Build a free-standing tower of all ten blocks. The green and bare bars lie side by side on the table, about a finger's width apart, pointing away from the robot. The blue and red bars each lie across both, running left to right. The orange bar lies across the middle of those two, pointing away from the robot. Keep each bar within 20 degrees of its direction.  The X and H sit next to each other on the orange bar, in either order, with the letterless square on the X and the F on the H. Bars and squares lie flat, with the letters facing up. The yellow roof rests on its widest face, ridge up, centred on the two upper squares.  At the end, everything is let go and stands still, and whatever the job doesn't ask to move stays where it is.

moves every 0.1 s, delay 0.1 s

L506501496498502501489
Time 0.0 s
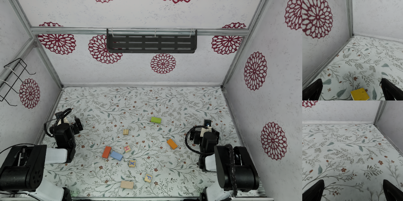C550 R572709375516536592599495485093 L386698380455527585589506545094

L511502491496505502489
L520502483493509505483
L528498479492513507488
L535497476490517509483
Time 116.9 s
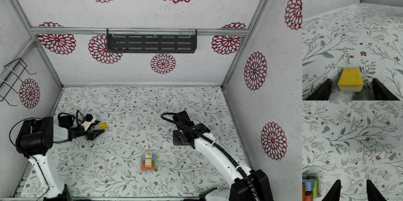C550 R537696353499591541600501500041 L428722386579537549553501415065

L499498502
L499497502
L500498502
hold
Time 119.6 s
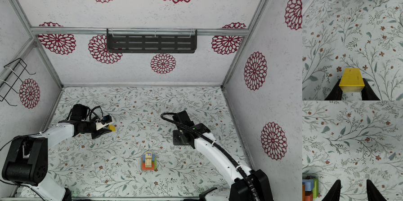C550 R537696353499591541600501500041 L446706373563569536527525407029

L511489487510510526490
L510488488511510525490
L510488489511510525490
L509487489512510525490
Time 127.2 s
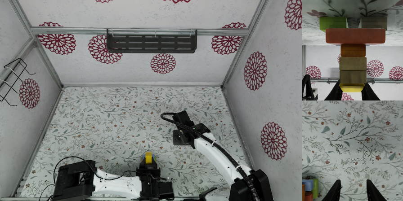C550 R537696353499591541600501500041 L498704331501539592400500501029

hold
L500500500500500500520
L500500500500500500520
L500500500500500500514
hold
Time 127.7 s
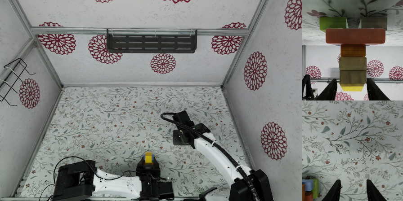C550 R537696353499591541600501500041 L498704331501539592400500501047

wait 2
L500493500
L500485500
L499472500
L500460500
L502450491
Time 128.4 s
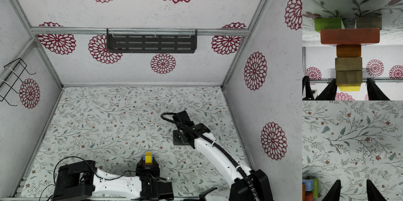C550 R537696353499591541600501500041 L497703331499539592400497501048

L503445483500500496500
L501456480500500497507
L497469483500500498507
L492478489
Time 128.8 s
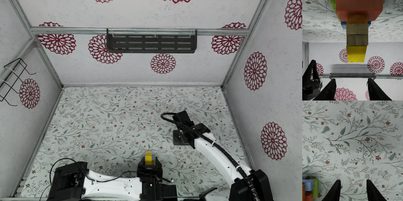C550 R537696353499591541600501500041 L500693326502539592400498502052

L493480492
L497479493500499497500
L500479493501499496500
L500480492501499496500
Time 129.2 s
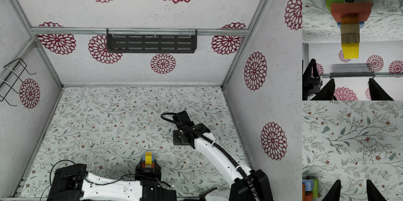C550 R537696353499591541600501500041 L498691324500540592400497502054

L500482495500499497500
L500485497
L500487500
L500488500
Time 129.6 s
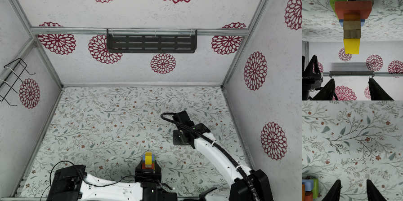C550 R537696353499591541600501500041 L498689322501539592400498502054

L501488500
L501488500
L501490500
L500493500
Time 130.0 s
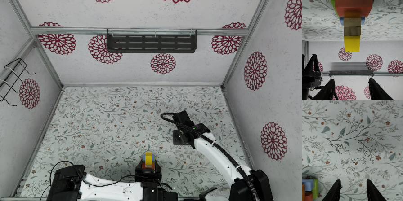C550 R537696353499591541600501500041 L498688322501539592400499501054

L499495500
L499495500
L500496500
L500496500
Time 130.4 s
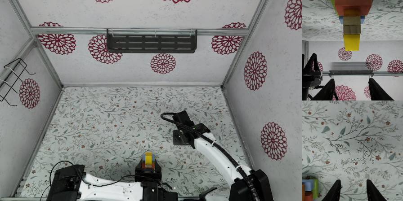C550 R537696353499591541600501500041 L498687322500539592400498501054

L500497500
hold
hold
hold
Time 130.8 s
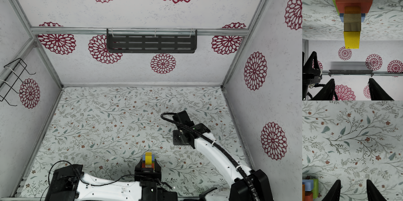C550 R537696353499591541600501500041 L498686322501539592400500501054

hold
hold
hold
hold
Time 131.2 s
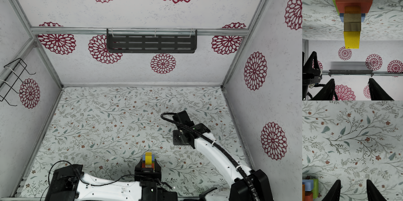C550 R537696353499591541600501500041 L498686322501539592400500501054

hold
hold
hold
hold
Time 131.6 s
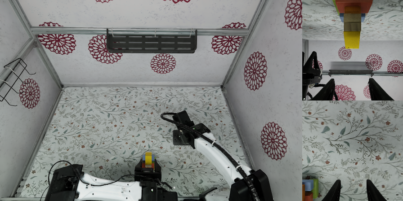C550 R537696353499591541600501500041 L498686322501539592400500501054

hold
hold
hold
hold
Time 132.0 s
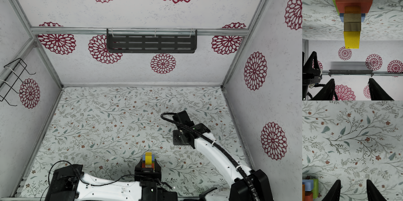C550 R537696353499591541600501500041 L498686322501539592400500501054

done
